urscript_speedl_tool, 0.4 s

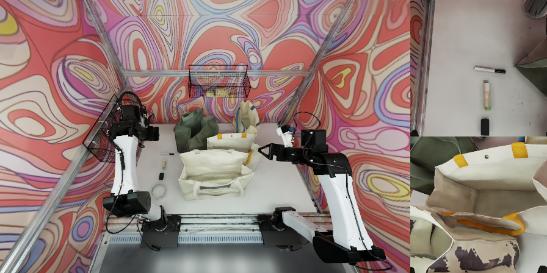R 275 545 359, -54 62 57, 83 50 25, 92. L -298 565 473, -9 82 56, 100 6 7, 92. Camera 893, -1 77 63, 100 1 0

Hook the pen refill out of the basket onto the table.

speedl(in_tool([0.000, 0.000, 0.000, 0.00, 0.00, 0.00]), a=5) # right
rq_move(0) # right
speedl(in_tool([0.092, -0.086, 0.055, 0.10, -0.14, 0.21]), a=5) # left
rq_move(2) # left
